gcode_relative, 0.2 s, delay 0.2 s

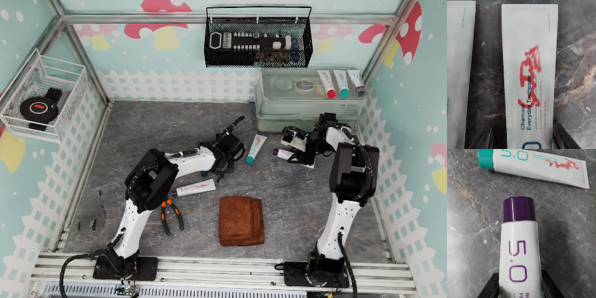R 423 -264 54, 16 57 -80, 96 -27 -1, 35. L 395 15 15, 45 2 -89, 1 -100 -1, 48. Camera -167 -17 970, 56 2 -83, 3 -100 0

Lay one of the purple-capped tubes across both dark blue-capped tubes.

T1 G91 G1 X0.0 Y0.0 Z0.0 A0.0 B0.0 C0.0 S20.2
T2 G91 G1 X0.4 Y-0.4 Z10.1 A-0.6 B-0.5 C0.1 S48.4
